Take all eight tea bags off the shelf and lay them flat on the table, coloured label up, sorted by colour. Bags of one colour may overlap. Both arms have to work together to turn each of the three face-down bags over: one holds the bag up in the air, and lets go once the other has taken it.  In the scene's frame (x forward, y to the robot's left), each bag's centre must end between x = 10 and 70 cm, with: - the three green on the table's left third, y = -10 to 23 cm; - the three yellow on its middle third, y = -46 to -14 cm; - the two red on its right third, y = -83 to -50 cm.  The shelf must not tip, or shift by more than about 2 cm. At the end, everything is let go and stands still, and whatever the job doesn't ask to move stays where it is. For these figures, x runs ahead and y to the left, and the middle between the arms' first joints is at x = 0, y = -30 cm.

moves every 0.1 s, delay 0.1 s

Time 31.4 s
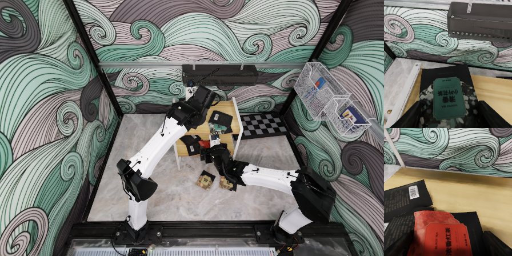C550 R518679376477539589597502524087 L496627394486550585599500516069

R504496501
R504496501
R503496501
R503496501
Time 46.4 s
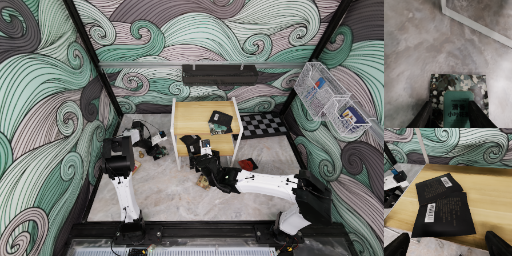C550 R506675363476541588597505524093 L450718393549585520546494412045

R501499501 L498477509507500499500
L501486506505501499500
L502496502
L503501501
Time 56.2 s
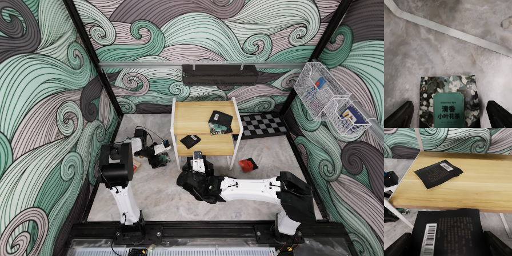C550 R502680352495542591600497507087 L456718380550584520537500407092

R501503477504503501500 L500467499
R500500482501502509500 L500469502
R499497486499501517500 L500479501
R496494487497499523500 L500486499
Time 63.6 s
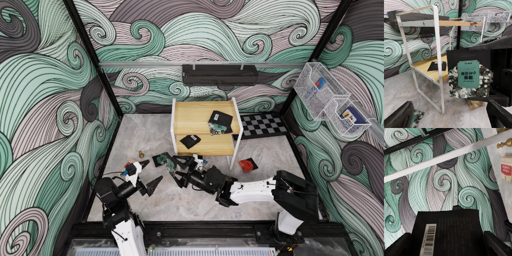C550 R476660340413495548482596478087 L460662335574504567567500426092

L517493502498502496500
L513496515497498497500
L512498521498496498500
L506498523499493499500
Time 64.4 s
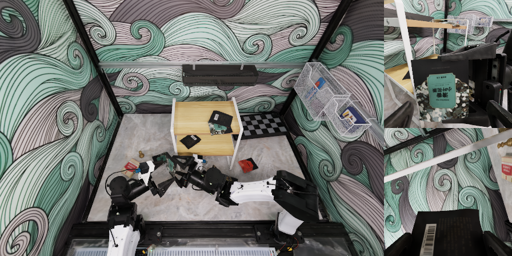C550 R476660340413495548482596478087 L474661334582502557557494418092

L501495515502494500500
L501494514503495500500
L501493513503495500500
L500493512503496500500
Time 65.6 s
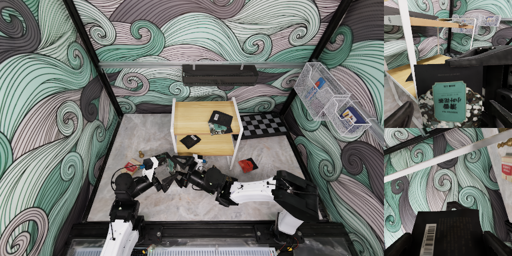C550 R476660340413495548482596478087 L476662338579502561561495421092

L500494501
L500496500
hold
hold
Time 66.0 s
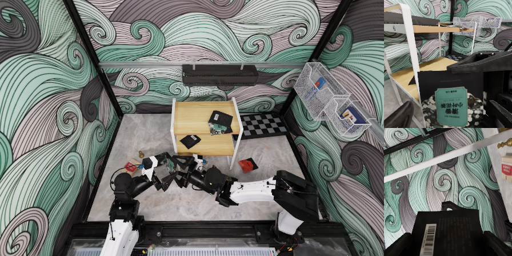C550 R476660340413495548482596478087 L476660339579501562562496421092

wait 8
L502504500
L503506501
L503507502
L501507503499499500495
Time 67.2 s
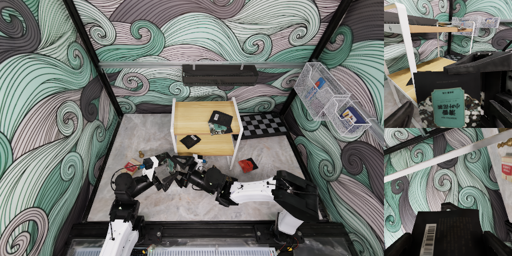C550 R476660340413495548482596478087 L477660338580501561561496421092

L499507503499499500495
L499507503499499500492
L499507503499499500492
L499507502499499500492
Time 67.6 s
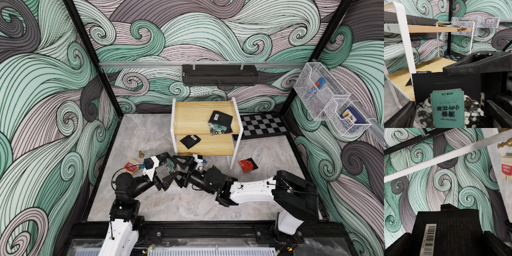C550 R476660340413495548482596478087 L477660338580501561561496421086

L499506502500499500492
L499504501500500500492
L499501501500500500492
L500500500500500500492
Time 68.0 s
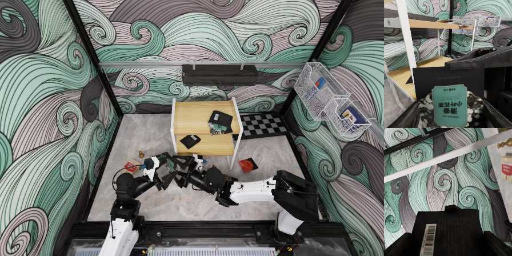C550 R476660340413495548482596478087 L477662339579501561561496421072

L501500499500501500492
L500500499500500500492
L500500500500500500495
R501500500500500500514 L500500499500500500495
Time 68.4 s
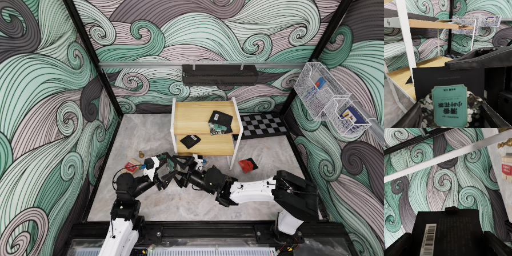C550 R476660340413495549482596478087 L477662339579501561561496421068

R501500500500500500507 L500500499500500500506
R503500500500500500505
R504501500
R516504502 L496499496
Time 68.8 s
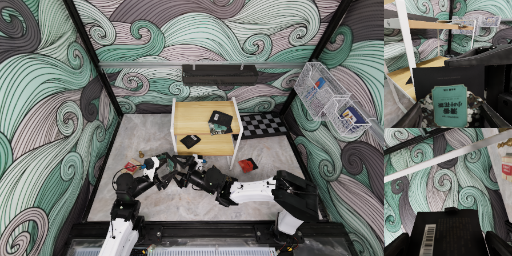C550 R476660340413495549482596478093 L477661339579501561561496421068

R528508504 L491497493
R541511506 L488507498494497502500
R547506506 L489518503488495504500
R537496501501497504500 L494519504486496505500
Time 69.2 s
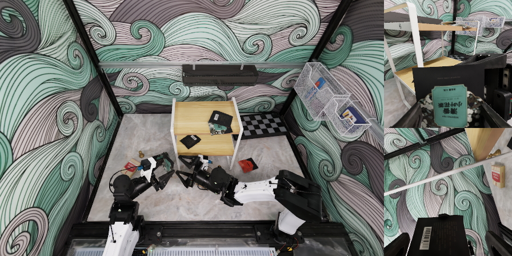C550 R484666343414499551485596477093 L474662339577502564564495424068

R521491496501496504500 L493521508485494508500
R508490492501495504500 L492525512483492511500
R504493491501496503500 L489531513481490513500
R504495492500497502500 L488534511480489515500
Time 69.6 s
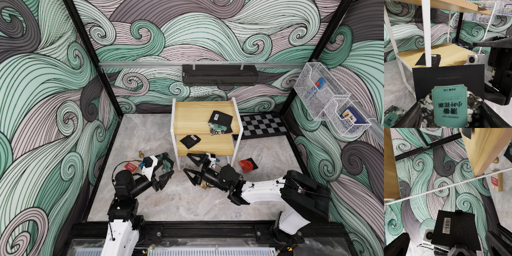C550 R490665345414497551484596478093 L472669341572518567569487429068

R504496493500497502500 L485532507480489516500
R505496494 L484530506480489517500
R504496495 L481529504480489517500
R502497496 L480529503480489517500
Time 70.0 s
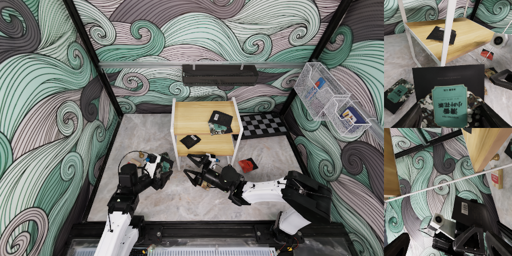C550 R491665343413496549483596478093 L469679344561541568578483440068

R500498498 L479528501480489517500
L479527500480490517500
L479526499480490517500
L478525499480490517500
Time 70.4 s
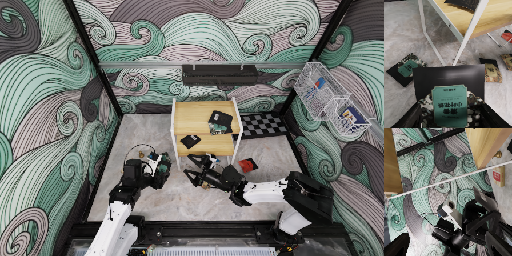C550 R491664343412495548482596478093 L464688345546564562587484452068

L479525499481490517500
L479524499481490517500
L481525499481489516500
L482525499480488515500
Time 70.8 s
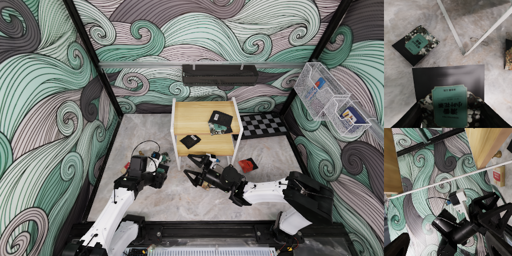C550 R491664343412495548482596478093 L458698345529582549592490463068

L484525499480488514500
L486526498480488514500
L490529498486491510500
L493531498492493506500
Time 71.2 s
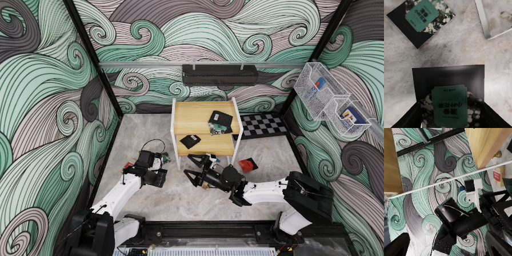C550 R491664343412495548482596478093 L455708344513594532596496473068

L495526500498495503500
L497523500500497502500
L499515502
L500509504
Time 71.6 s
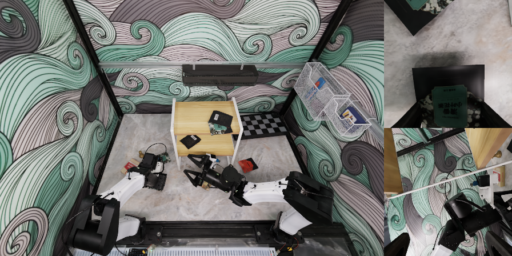C550 R491664343412495548482596478093 L454716343509596528597498477068

L500505503
L499505500
L499504498498499501526
L499504496497499501526
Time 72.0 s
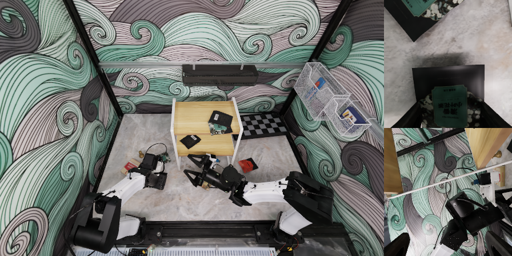C550 R491664343412495548482596478093 L454717345509595530597499477072

L498502496497499501516
L499500496
L499494496
L499489497
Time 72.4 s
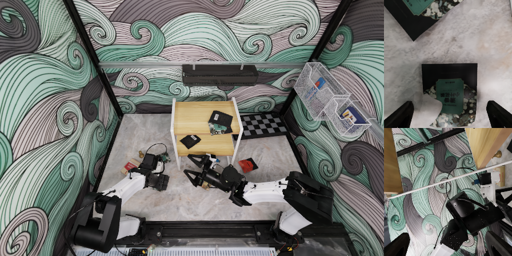C550 R491664343412495548482596478093 L454717345509595530597499477092

L499484498
L500482501
L499483500
L499486498
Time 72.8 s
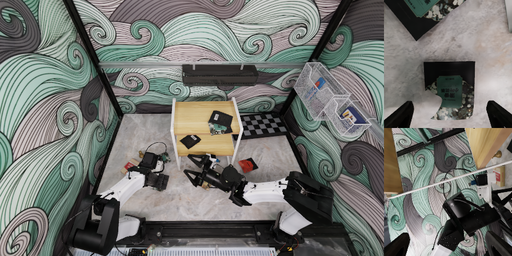C550 R491664343412495548482596478093 L454714345508595529597499477092

L499486498
L499485499
L499487499
L499490499
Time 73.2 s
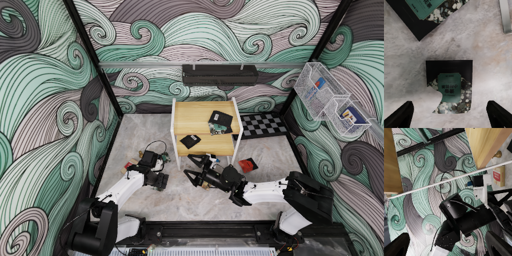C550 R491664343412495548482596478093 L454712344508596529597499477092

L499493499
L500494500
L500493501
L500493501
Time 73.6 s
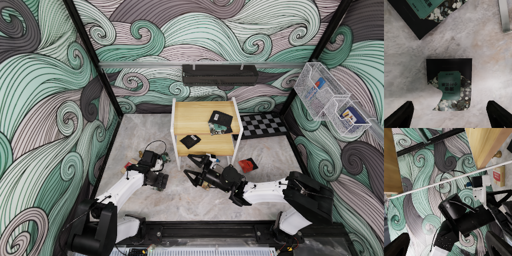C550 R491664343412495548482596478093 L454711344508596528597499477092

L500494501
L500497500
hold
hold
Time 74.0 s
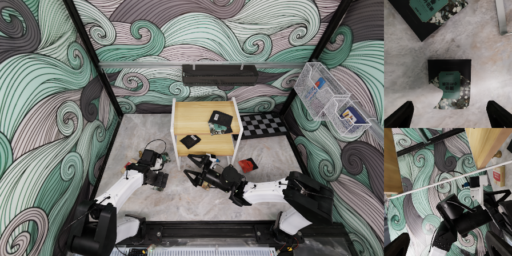C550 R491664343412495548482596478093 L454709344508596528597499478092

hold
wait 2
R515501499502503493500
R530500498505505486500
R529499497505504487500
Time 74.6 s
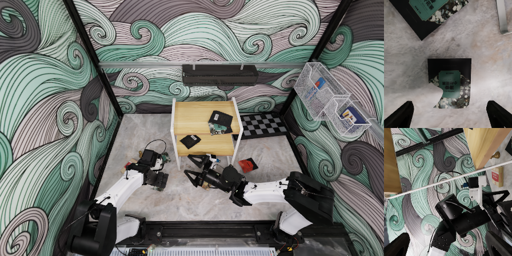C550 R492664342412497548485596478093 L454709344507596528597499478092

R535497501507505485500
R537508502506505480500
R532516501504504480500
R534513500505504480500
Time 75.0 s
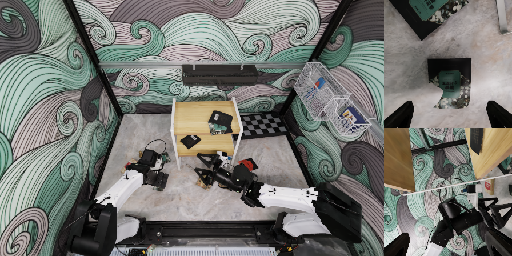C550 R503660342415503553495599486093 L454709344507596528597499478092

R536514500505503477500
R532516500503503480500
R536513498504502479500
R537516497504502477500
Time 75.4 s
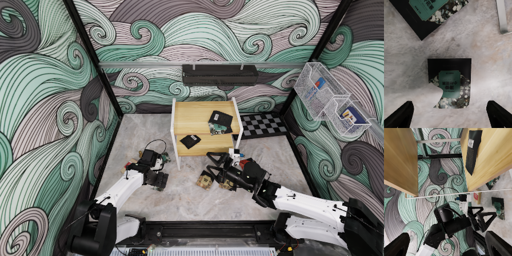C550 R514659343420512558510599493093 L454709344507596528597499478092

R533517498503501479500
R535512498503501479500
R537511497503501477500
R531507497503501480500
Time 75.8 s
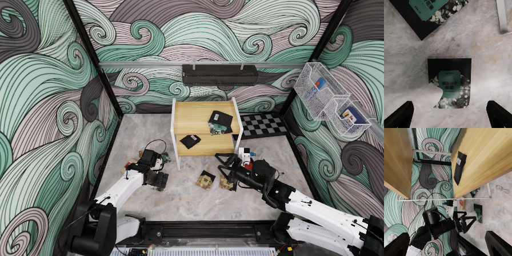C550 R525662344426524562528596496093 L454709344507596528597499478092

R534499496504500481500
R536498497504500479500
R533499498503501482500
R532497495503500482500 L511491497506498500500
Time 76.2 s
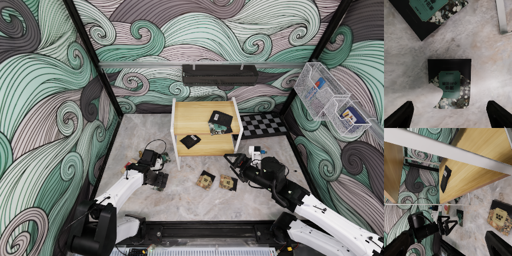C550 R537662345434534567545589498093 L454709344508596528597499478092

R532499494502499481500 L523482493511496499500
R531498494502499482500 L527479490514495499500
R532495494503500482500 L524481489513491499500
R531496492502500482500 L520486489511488501500
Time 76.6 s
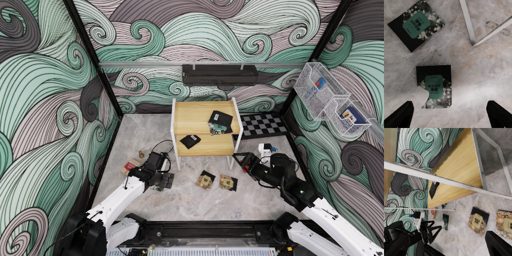C550 R547662345442543570559581499093 L463701343511590541597500475092

R533495492502500482500 L521485490511486502500
R534494492501500482500 L521482497512484503500
R533494491501500482500 L521477505514482503500
R532494490501500482500 L522474511515481503500
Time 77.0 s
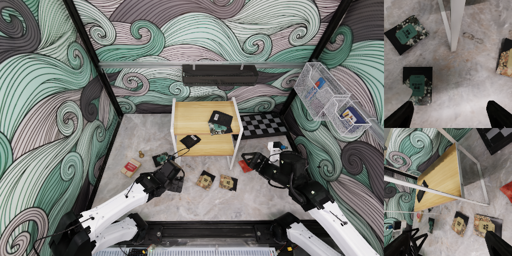C550 R558660345453550573572570498093 L475696340510585552598502479092

R521496491500498487500 L510484509511484503500
R521496490500499487500 L509485511511484503500
R523494491500499486500 L512485512512483504500
R529491491501501484500 L522482514513484505500
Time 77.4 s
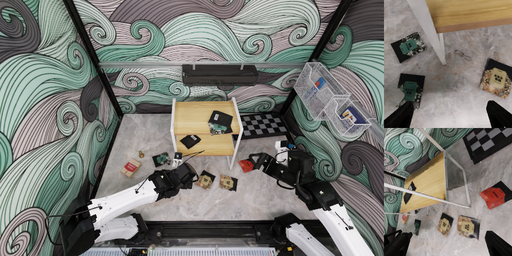C550 R566660344463556574581559496093 L484689342503578562599503490092

R521491492501500488500 L514487510510487504500
R520493491500499487500 L510486511512486505500
R524494490500500486500 L512485511513486506500
R530491491500502484500 L522482513515486507500
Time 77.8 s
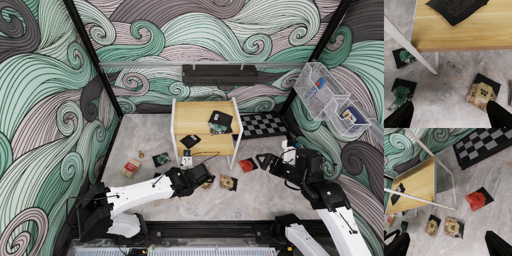C550 R574658343472560575588547495093 L494684345497571570600504501092

R531490491500502483500 L526481511516487506500
R530491490499501482500 L523480510517486506500
R531492490498502482500 L521480509517487507500
R535492489498502480500 L520481512520486508500
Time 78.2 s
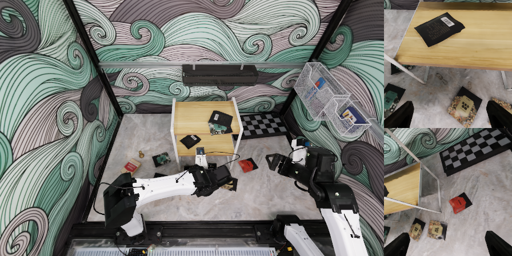C550 R584655341486563577594533490093 L508677348489561578599503511092

R536492489497503480500 L516483514520487509500
R529493490498502482500 L508486513518488509500
R523493491497500484500 L495493514512490509500
R521494492498500486500 L485497515508492509500
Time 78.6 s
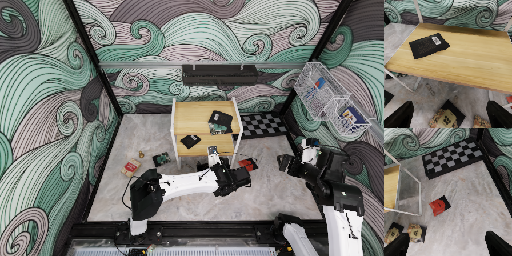C550 R595653339500565576597518485093 L517673351481549585598500521092

R521493493498501487500 L482501516504493509500
R518493494499501489500 L484503516503494508500
R513493495499500491500 L486505515502495508500
R510493496499500493500 L489506511501496508500
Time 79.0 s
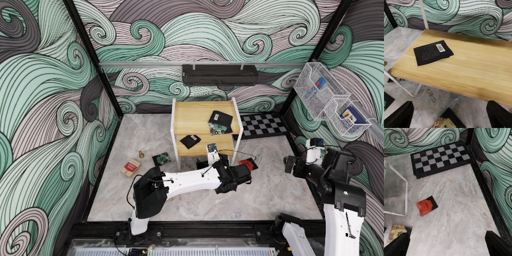C550 R602652338511565575598504483093 L516671355476545586596499528092

R505494497499500496500 L490506510501497508500
R502495498 L490506511501497508500
R501496498 L489507512501496508500
R500496497 L489507512501496508500
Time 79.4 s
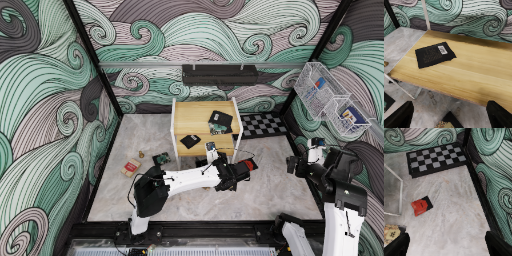C550 R604652338513565574599499483093 L515672357473545585595499530092

R500496497 L490507510501497509500
R500497498 L491506507501498508500
R500498499 L492504505501499508500
L493504505501499508500
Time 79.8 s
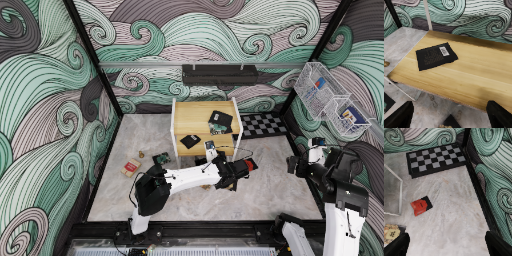C550 R604651337514565574598499483093 L514673359471545585595500532092

L492504504501499508500
L492504504500499509500
L493504503500499508500
L495504502500499506500
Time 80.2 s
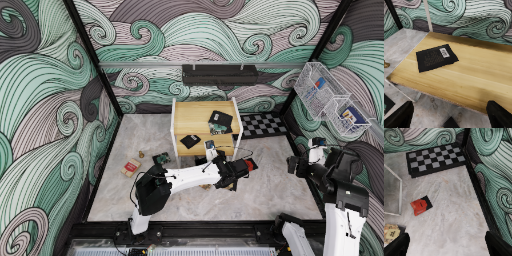C550 R604651337514565574598499483093 L514673360470543585595501533092

L496501500500500504500
L497499500
hold
hold
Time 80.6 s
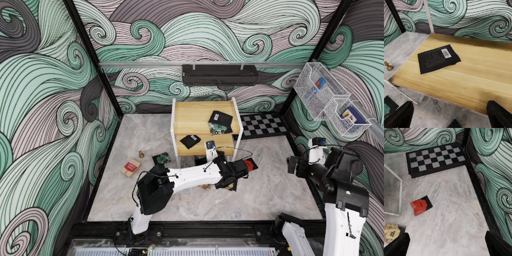C550 R604651337514566574598499483093 L513674360468542585594505533092

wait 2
L499504500
L499507501499499500500
L499510501
L501512502500498500500
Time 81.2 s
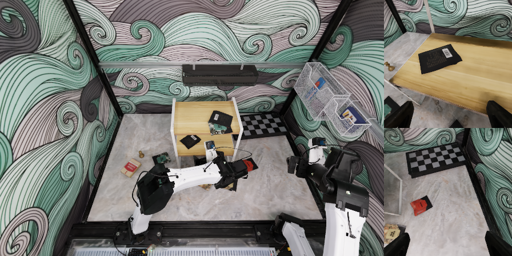C550 R604651337514566574598499483093 L512674361467542585594507533092

L500513505500497500500
L499513509500496499500
L496509514500495499500
L495504517501494498500
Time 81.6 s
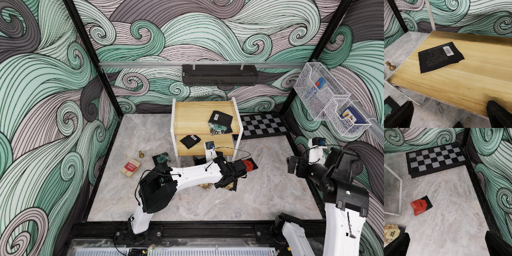C550 R604651337514566574598499483093 L511677362464542584593509535092

L496502519501494497500
L496501520501494497500
L495501519501494497500
L495502519501495498500
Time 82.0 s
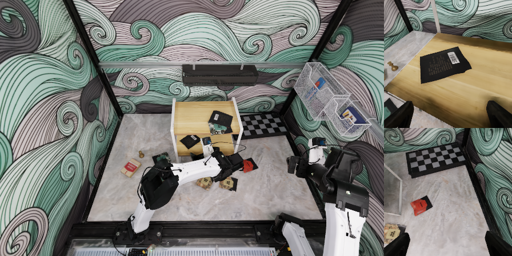C550 R604651337514566574598499482093 L508677368459542581591508541092

L495502518500495498500
L496502519500495499500
L496502520500495499500
L495503519500495499500
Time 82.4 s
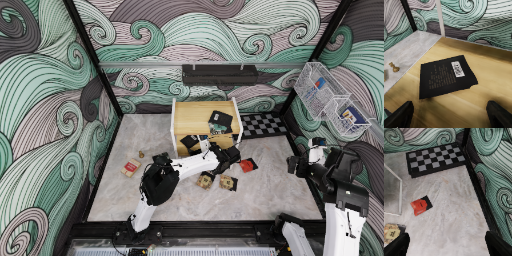C550 R604651337514566574598499482093 L505677374454542579588507547092

L493502518500495499500
L493501518500495499500
L494501516500495499500
L495501514500496500500
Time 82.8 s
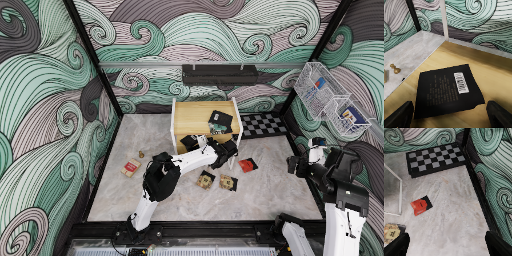C550 R604651337514566574598499482093 L501678380450542576585507553092

L496502512500497500500
L497504511500497499500
L497504509499497500500
L497504507499498501500
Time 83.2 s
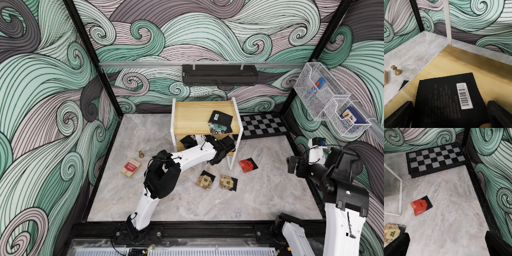C550 R604651337514566574598499482093 L499678383447542574583507556092

L498505503498499502500
L499506501497500503500
L500506500497500502500
L500506500497500502500
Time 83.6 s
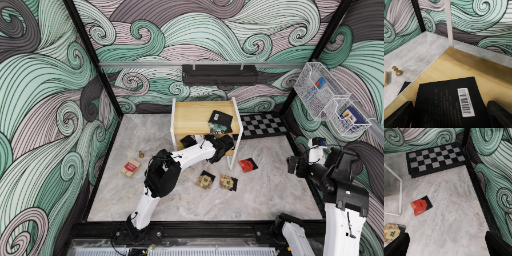C550 R604651337514566574598499482093 L498678384445541573582508557092

L497505498497500502500
L494505496497500502500
L491505494498500502500
L489505492497500502500
L491506492496500500500
L494506493496501499500
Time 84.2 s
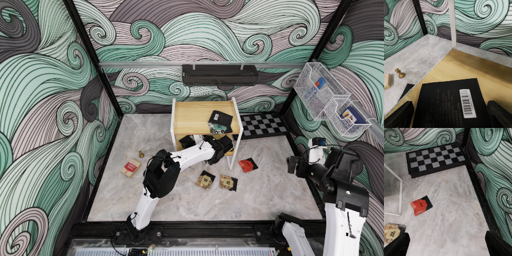C550 R604651337514566574598499482093 L496677384444539573581509557092

L496506494496501499500
L497506495496501499500
L499506497496500499500
L500506497495500499500
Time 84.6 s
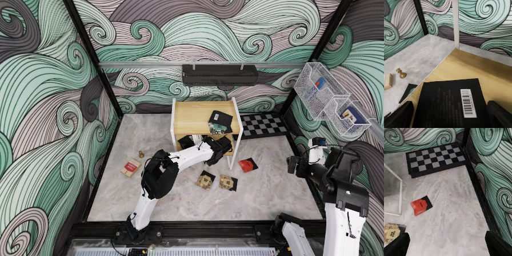C550 R604651337514566574598499482093 L495678383444538574581509557092

L499508497497499497500
L499511497498498495500
L499510497500498494500
L499510497501497493500
L499509497500498494500
